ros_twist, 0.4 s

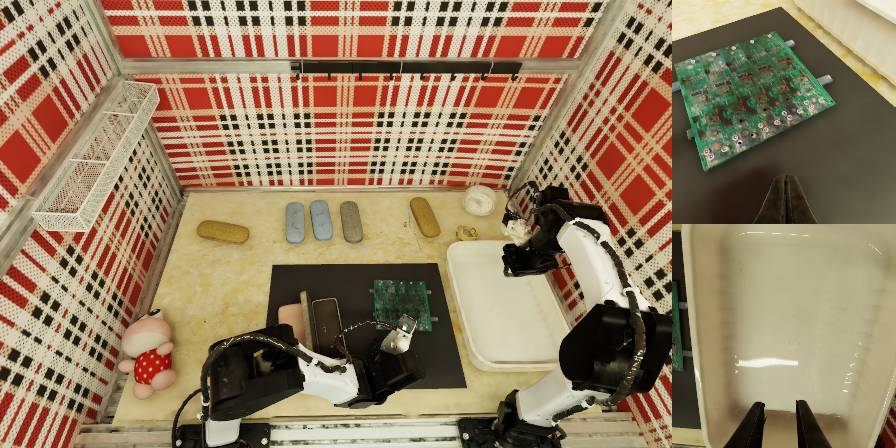R 314 -361 174, 16 2 -99, 9 -100 0, 20. L 190 -93 50, 68 -45 -57, -54 -84 1, 3. Camera -128 80 895, 64 -3 -77, -2 -100 1

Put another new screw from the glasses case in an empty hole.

right_twist: {linear: {x: 0.000, y: 0.000, z: 0.000}, angular: {x: 0.00, y: 0.00, z: 0.00}}
right_gripper: {position: 0.020}
left_twist: {linear: {x: 0.021, y: 0.003, z: 0.010}, angular: {x: 0.49, y: 0.37, z: -0.39}}
left_gripper: {position: 0.000}
